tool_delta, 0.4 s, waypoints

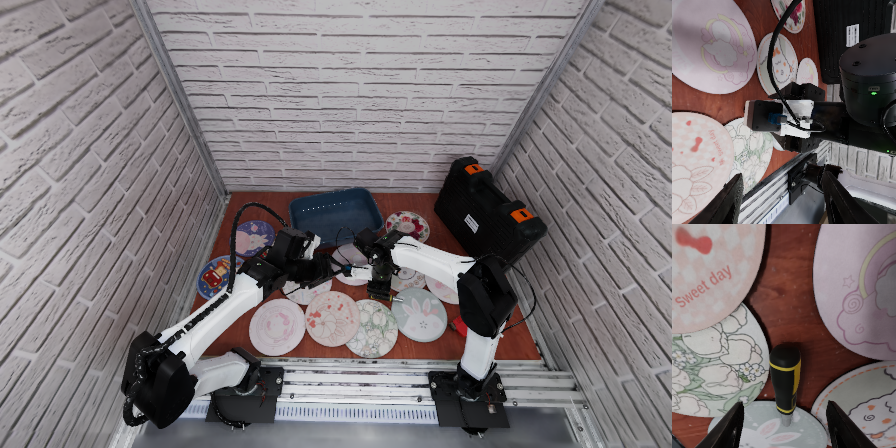R 139 813 389, 0 100 1, 21 -1 98, 59. L 1 681 370, 76 59 27, 61 -79 -1, 58. Camera 886, 1 78 63, 100 -1 0

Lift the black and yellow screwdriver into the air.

R510505531497504498499 L500499500500500500499
